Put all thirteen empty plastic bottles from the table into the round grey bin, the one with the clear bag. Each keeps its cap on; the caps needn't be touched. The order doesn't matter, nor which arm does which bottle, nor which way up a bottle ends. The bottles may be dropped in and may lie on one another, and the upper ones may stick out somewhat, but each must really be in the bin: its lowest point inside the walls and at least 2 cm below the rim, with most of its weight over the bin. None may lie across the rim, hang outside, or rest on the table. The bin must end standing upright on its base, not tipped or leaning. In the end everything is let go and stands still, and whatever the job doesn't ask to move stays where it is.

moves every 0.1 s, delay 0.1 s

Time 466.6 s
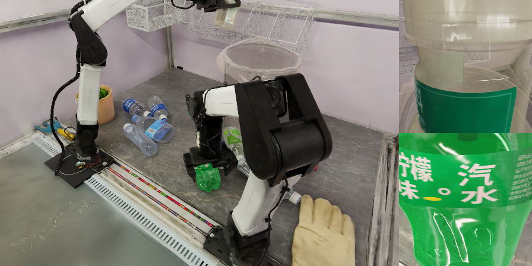C539 R506634359501600499597500524092 L528538451588535533543474413059

R499524508504503501500 L541517517521500493490
R500523505503503501500 L538518516520500493490
R501519503 L536519514520500492490
R501515503 L534519514520499491490
R501509502 L531520513518499492490
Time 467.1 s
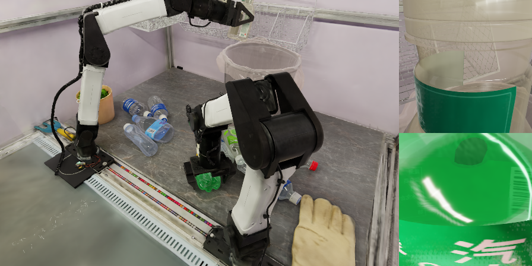C539 R506643361500600501597500524092 L540548454590525537540490409059

R502506500 L527518512516499493490
R503504498 L520508510512499494490
R503504497 L513502508509499495490
R503504496499502500460 L509498506506498496490
R503503497499502500460 L508502505504498497490
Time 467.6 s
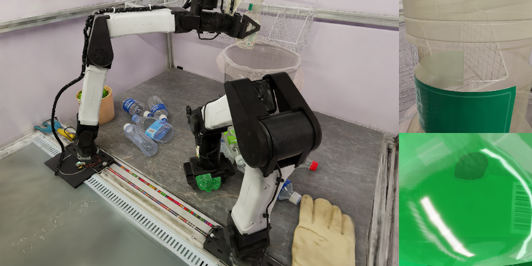C539 R506644362499600503597500524082 L546553456591516539539499408059

R502501499499501500460 L508505505503498499490
R502501499499501499460 L508507505
R501501498499501499460 L507509504
R501501498499500499460 L505507503
R501501498 L502503502500500500534
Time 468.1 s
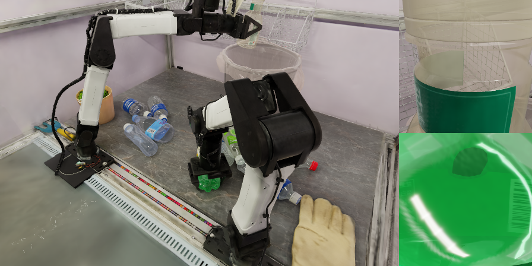C539 R506644362499600502598501522070 L548554457590514540540501409059

R501501498 L500499500500500499534
R501501498 L500498500500500499529
R501501498
R501501498 L499502500
R501501498 L499503500
